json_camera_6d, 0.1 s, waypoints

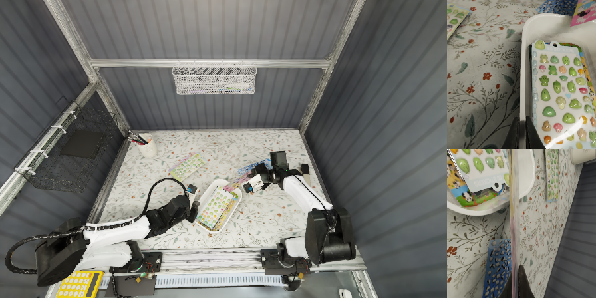R 124 128 865, -60 11 79, -39 -90 -17, 2. L -123 253 842, 44 -6 90, 86 33 -40, 6. Camera 876, 0 -64 -77
{"right": {"position": [0.124, 0.128, 0.865], "rotation": [-0.693, 0.414, -0.590, -0.395, -0.903, -0.171], "gripper": 0.002}, "left": {"position": [-0.123, 0.253, 0.842], "rotation": [0.270, -0.942, -0.201, 0.857, 0.330, -0.397], "gripper": 0.006}}

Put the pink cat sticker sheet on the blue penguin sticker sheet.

{"right": {"position": [0.140, 0.109, 0.882], "rotation": [-0.705, 0.411, -0.578, -0.361, -0.909, -0.206], "gripper": 0.000}, "left": {"position": [-0.125, 0.254, 0.842], "rotation": [0.266, -0.944, -0.195, 0.861, 0.324, -0.393], "gripper": 0.000}}
